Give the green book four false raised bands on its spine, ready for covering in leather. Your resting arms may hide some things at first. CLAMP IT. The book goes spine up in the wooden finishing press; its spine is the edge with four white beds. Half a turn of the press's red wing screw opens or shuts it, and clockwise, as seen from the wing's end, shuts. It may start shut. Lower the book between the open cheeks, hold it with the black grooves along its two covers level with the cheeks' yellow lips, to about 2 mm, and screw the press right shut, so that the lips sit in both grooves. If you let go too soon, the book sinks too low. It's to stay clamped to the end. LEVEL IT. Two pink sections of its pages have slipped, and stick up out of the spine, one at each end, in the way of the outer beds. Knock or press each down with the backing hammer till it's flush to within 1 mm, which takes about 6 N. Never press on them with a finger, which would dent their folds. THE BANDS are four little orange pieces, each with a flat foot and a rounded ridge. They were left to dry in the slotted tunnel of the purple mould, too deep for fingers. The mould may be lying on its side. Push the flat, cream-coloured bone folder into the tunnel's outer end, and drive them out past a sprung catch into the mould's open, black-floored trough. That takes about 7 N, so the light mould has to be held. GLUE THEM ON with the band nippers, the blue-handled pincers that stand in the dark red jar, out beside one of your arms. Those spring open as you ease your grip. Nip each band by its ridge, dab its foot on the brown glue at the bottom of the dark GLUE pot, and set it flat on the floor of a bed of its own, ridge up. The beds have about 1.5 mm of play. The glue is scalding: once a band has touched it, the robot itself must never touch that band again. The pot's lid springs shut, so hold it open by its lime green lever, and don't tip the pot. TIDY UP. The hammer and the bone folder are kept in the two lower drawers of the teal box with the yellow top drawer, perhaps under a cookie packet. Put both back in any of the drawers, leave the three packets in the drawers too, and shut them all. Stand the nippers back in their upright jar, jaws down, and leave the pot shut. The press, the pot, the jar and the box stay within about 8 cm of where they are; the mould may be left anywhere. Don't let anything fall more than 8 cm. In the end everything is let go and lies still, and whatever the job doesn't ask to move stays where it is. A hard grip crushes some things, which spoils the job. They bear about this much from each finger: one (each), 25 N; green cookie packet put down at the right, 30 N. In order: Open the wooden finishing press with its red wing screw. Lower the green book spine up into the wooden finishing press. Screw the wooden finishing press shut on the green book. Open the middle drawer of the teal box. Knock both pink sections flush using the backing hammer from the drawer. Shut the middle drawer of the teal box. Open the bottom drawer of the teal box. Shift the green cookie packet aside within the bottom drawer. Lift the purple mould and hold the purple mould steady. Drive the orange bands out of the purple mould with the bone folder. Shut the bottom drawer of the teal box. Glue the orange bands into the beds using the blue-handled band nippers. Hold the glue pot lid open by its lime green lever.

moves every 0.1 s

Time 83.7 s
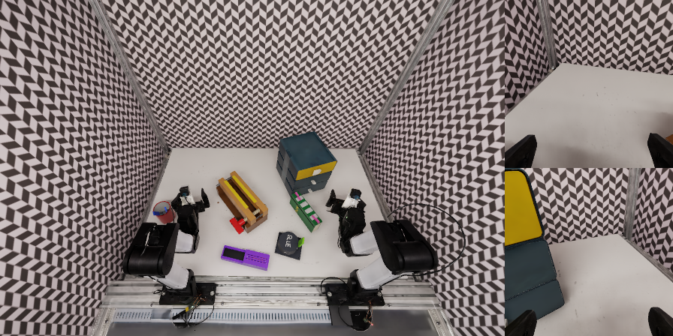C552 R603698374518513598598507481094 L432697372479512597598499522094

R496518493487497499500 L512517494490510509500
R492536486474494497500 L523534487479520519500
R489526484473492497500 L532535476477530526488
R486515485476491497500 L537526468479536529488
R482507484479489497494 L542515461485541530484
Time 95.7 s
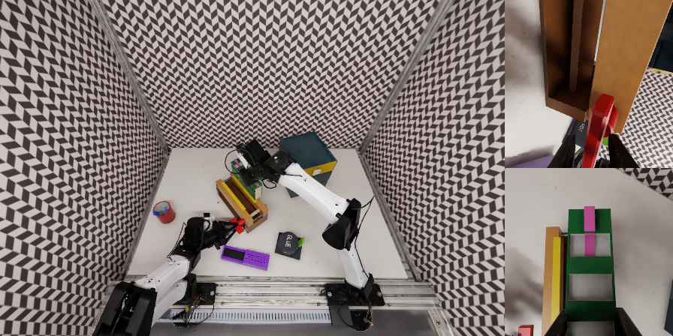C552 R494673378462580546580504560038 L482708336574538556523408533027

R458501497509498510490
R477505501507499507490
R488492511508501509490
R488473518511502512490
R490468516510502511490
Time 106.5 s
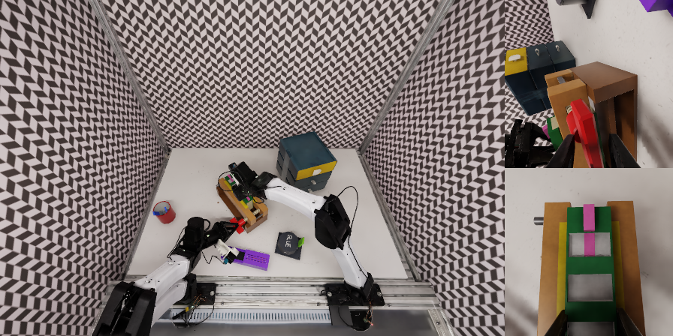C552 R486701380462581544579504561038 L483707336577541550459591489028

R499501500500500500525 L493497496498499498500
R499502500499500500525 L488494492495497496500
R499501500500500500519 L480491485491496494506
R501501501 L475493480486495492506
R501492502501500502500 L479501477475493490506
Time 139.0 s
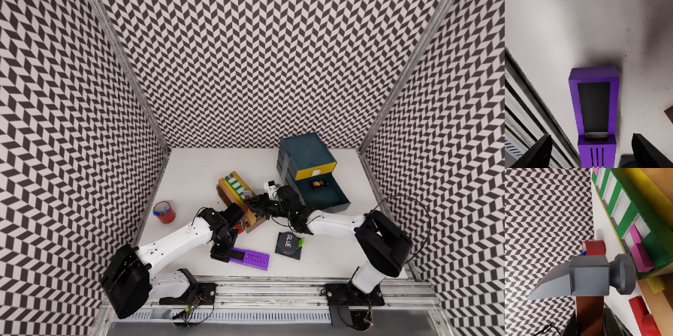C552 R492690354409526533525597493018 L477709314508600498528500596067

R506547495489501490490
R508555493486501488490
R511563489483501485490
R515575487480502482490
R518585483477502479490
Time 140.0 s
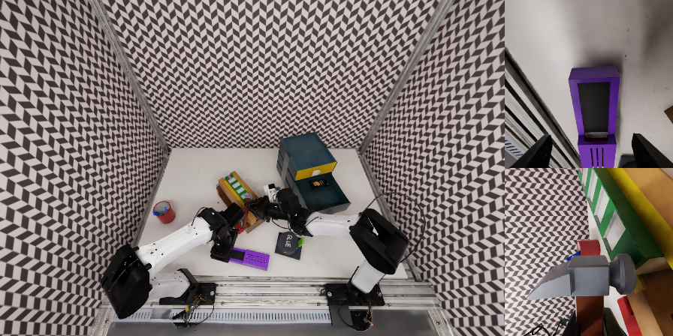C552 R493694353409526533525596493018 L477709314508600498528500596067

R527600476470503473490
R527600476470502473490
R527600476470502473490
R527600476470502473490
R523591477472502475490
R521583479475502477490
R515564485481501483490
R509544492487501488490
R504526497492500493490
R498509501497500497490
R497502501497499497490
R496495500497498497490
R493483496498492498490
R489472490499486500490
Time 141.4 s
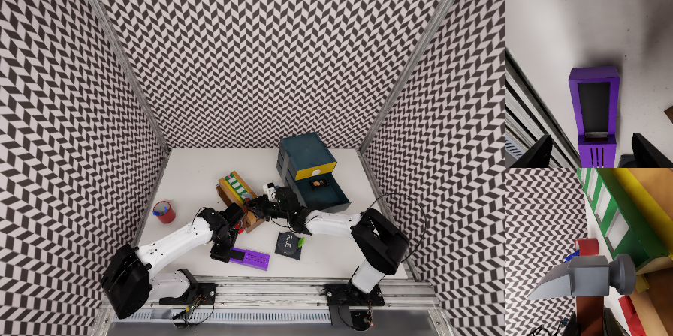C552 R491692353409528530527596491018 L477709314508600498528500596067

R481475505498481500490
R477486522497479500490
R473502540496479498490
R472523545493478495490
R472528541493479495490
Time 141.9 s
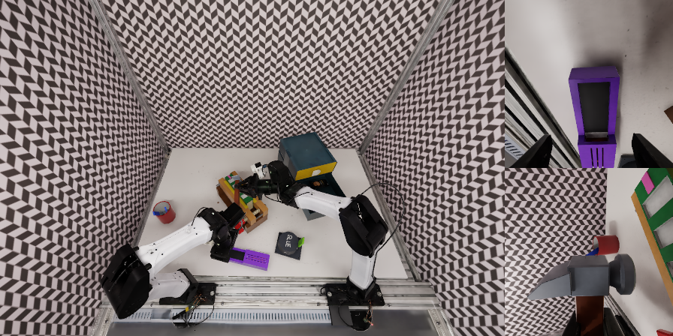C552 R481682369404524512524597498018 L477709314508600498528500596067

R472519538495480497490
R475509534499484500490
R477505533503488503490
R487519517500492500490
R494535505495494497490
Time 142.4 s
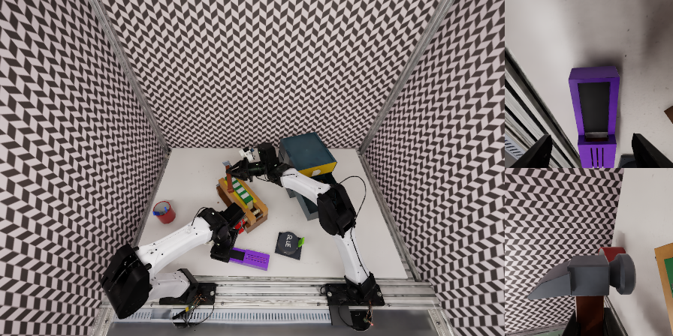C552 R472681385402520501520598506018 L477709314508600498528500596067

R499537496493495496490
R499530496494496497490
R499524497495497497490
R499523497496497497490
R499523497496497497490
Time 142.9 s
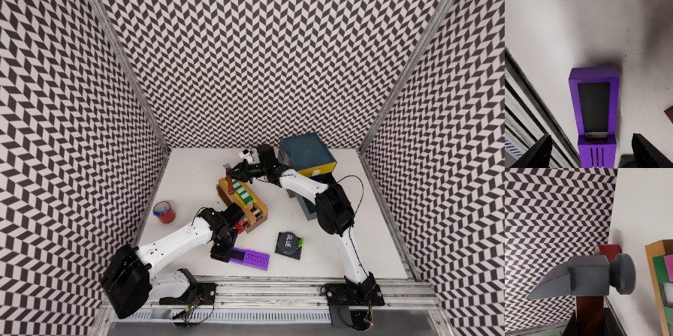C552 R472684384402521499521598505018 L477709314508600498528500596067

R499523497496497497490
R499521498496498497490
R500515498497498498490
R500505499
R500497500
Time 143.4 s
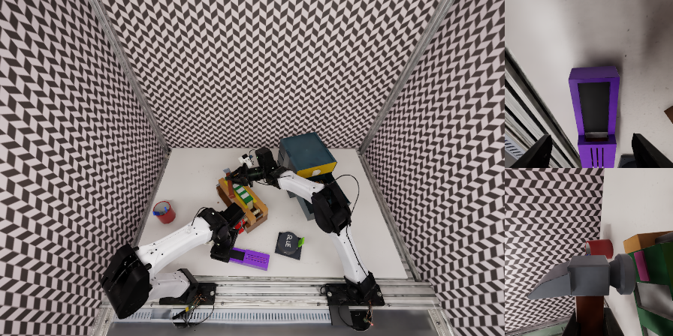C552 R472691383403525496524597501018 L477709314508600498528500596067

R500494501
R500494501
R500494502
R500495502
R500495502
R500497501
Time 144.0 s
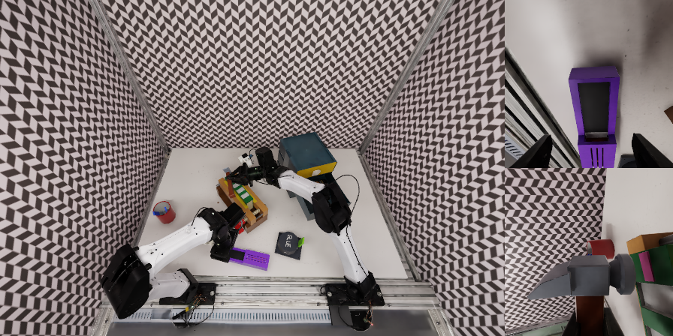C552 R472690383403524496524597502018 L477709314508600498528500596067

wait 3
R501504500
R502508501
R503519499497501498490
R505530498494502496490
R507545495489502492490
R508554494486503489490
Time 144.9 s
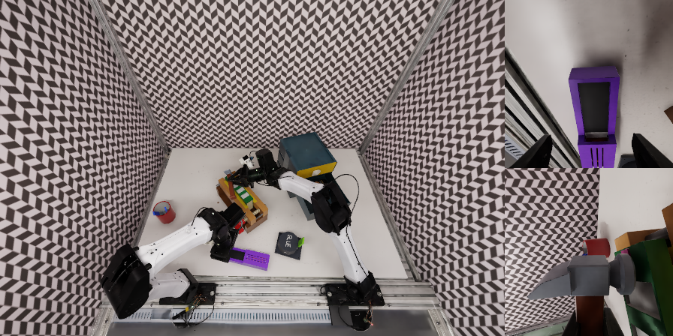C552 R473693383403525496525597500018 L477709314508600498528500596067

R509559494484504487490
R512571491480505484490
R515582488476506482490
R517593486473506479490
R519599484471507477490
R521604482469507475490
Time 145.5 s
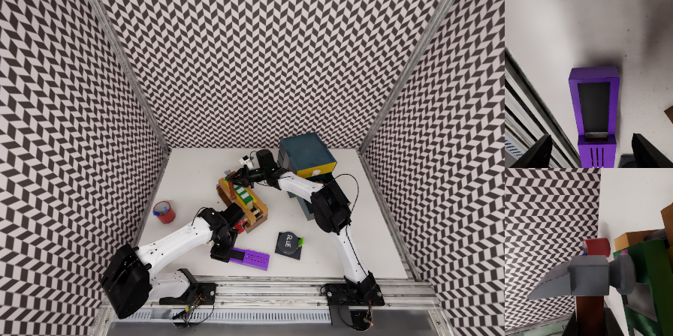C552 R473694383403524495524597500018 L477709314508600498528500596067

R520604482469507475490
R520603482469507475490
R520603482469507475490
R520603482469507475490
R520603482469507475490
R520603482469507475490
R519596483472507477490
R517587485474507479490
R513568488480505483490
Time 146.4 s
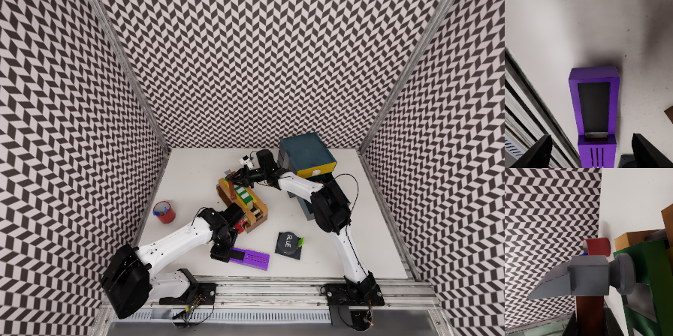C552 R473694383403524495524597501018 L477709314508600498528500596067

R509549492486504488490
R505529496492503492490
R501510500497502497490
R500501501499502498490
R499491502500502499490
R499481502501502500490
R499473503
R500477502
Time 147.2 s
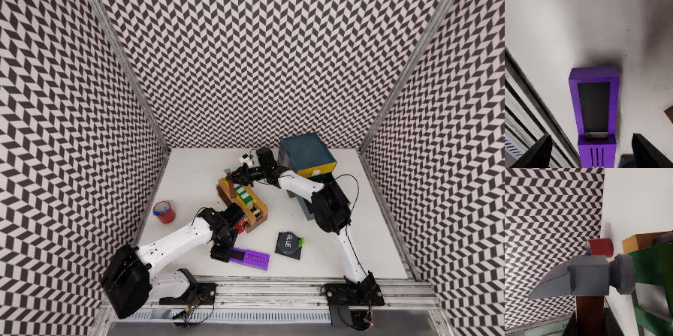C552 R472690384403523495523597501018 L477709314508600498528500596067

R500482501
R501488500
R501489500
R501488500
R501487500
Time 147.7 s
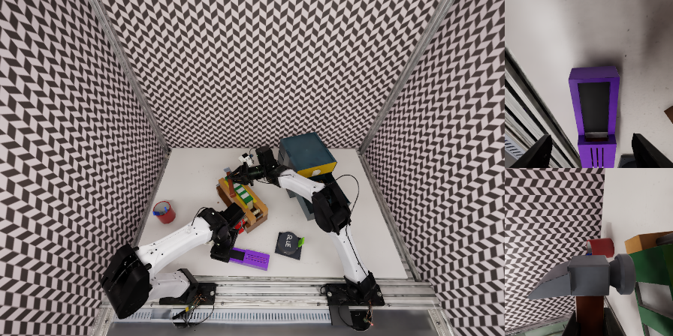C552 R472690384403524495524597500018 L477709314508600498528500596067

R501487501
R501487500
R501488500
R501492500
R500498500
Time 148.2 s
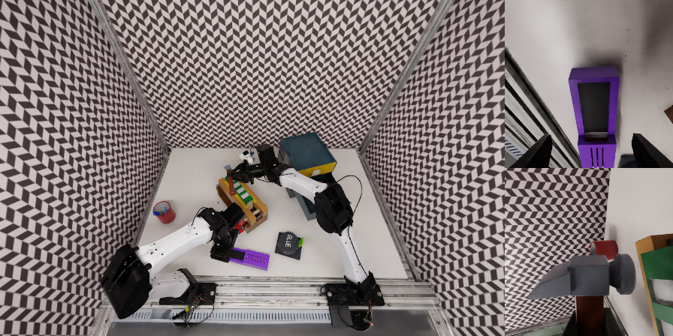C552 R473686384403524497524597502018 L477709314508600498528500596067

R500503500
R500504500
R500504500
R499504500
R500504500
R500504500
R500504500
R499504500
R500504500
R500503500
R500503500
R500503500
R500503500
R500503500
R505512499511497493490
R510520498521495487490
R514513497533492483490
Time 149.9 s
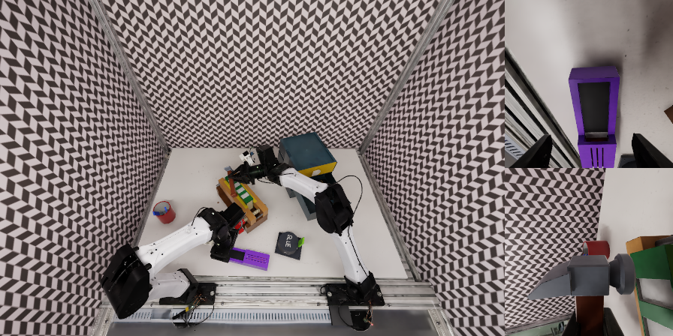C552 R474690384405530497530595511018 L477709314508600498528500596067

R516498497540489482490
R523484493545485482490
R529475489547482482490
R546473483546479479490
R560475481545477477490
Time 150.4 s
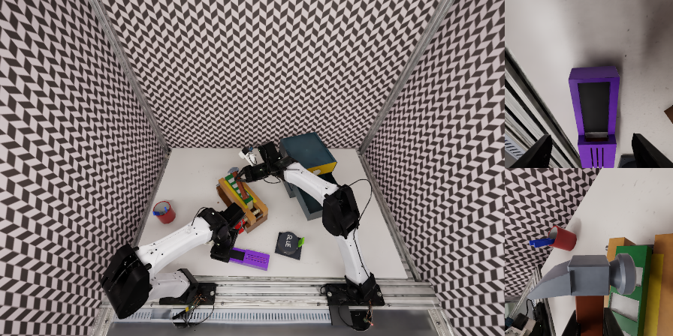C552 R483686382414551501541568561018 L477709314508600498528500596067

R577483481543477473490
R590492482540478471490
R595498481538478469490
R595500479537477468490
R593501473534474467490
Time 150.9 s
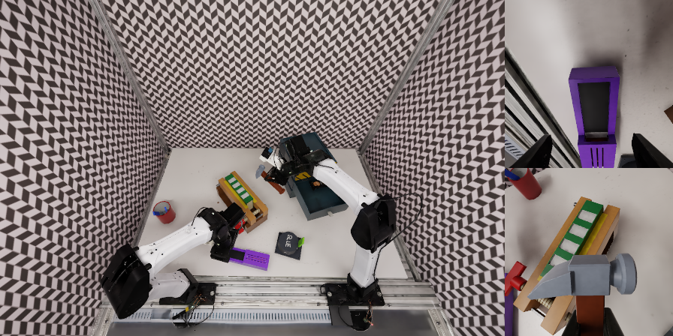C552 R517678379432572515536514592018 L477709314508600498528500596067

R593502469532472467490
R592505467528470465490
R591510466524469464490
R583513471518469464490
R576515475513470464490
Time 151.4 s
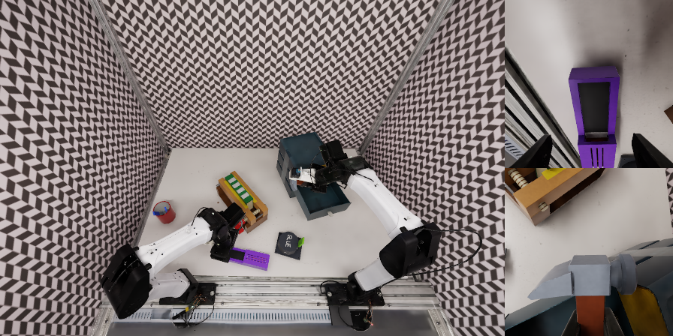C552 R551676371458586529504470595018 L477709314508600498528500596067

R562516478507474469490
R553517477503479473490
R537521478496485481490
R526524479492489486490
R514527484488493491490
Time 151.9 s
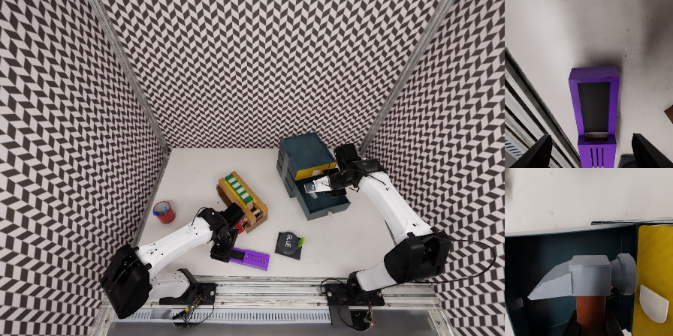C552 R567680368476593529478466591018 L477709314508600498528500596067

R508531486486496494490
R505527488487498496490
R504522488488499497490
R504515487491499497490
R504512487491499498490
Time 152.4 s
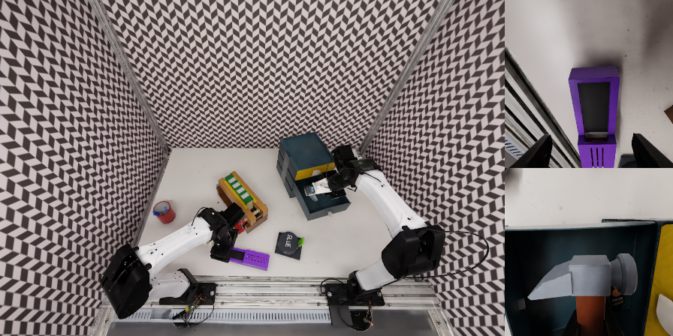C552 R567685368478595524474471592018 L477709314508600498528500596067

R504512487492500498490
R504512487491500498490
R503511488492500498490
R502508491494500499490
R502504494497500499490
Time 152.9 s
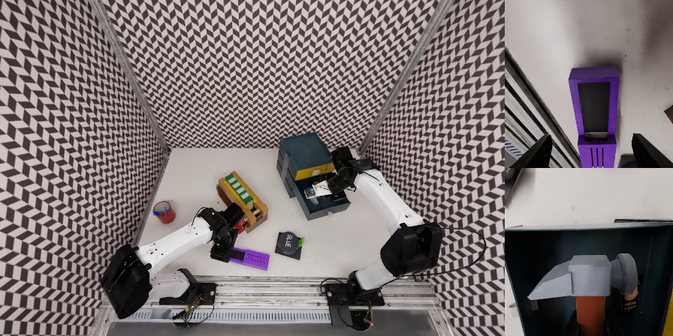C552 R568688365479596517474478594018 L477709314508600498528500596067

R501501497
hold
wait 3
R500505500498500500490
R500512499495500500490
R500522499491500499490
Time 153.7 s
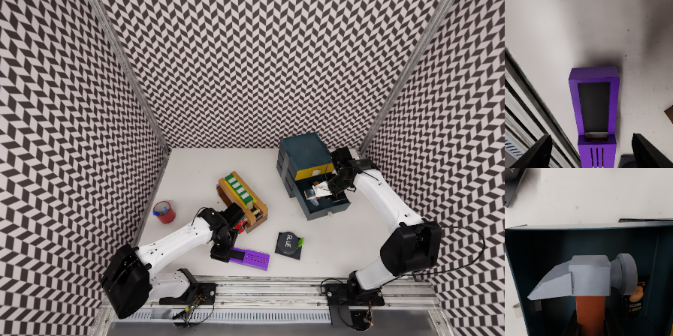C552 R569690365480597514474481594018 L477709314508600498528500596067

R499530499488500498490
R499532499488500498490
R499528498489500499490
R499521498492500499490
R499517498493500499490
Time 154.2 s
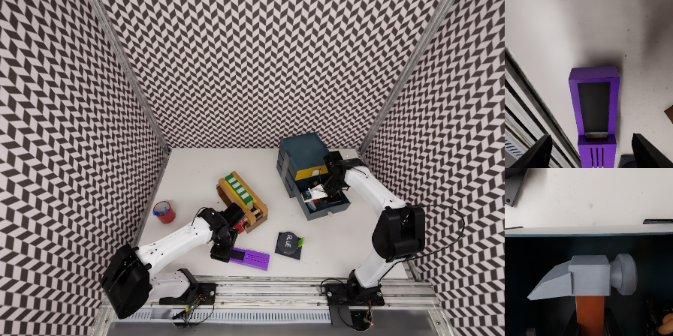C552 R569701365483598501473494596018 L477709314508600498528500596067

R499515498494500499490
R499514498494500500490
R499512498495500500490
R499509499496500500490
R499508499496500500490
